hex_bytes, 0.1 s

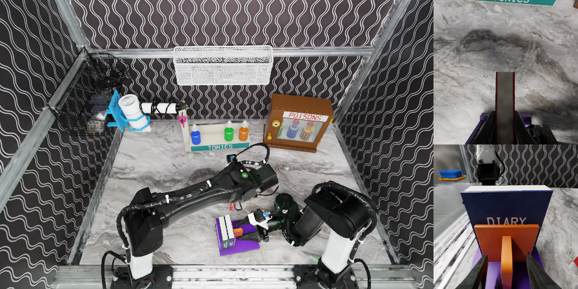R 78 822 262, -97 18 -18, -18 1 98, 45. L 51 717 369, -9 87 49, 98 1 17, 20. Camera 888, -1 78 62, 100 1 0

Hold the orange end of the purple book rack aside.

800800800800800800869800800800800800800EAA
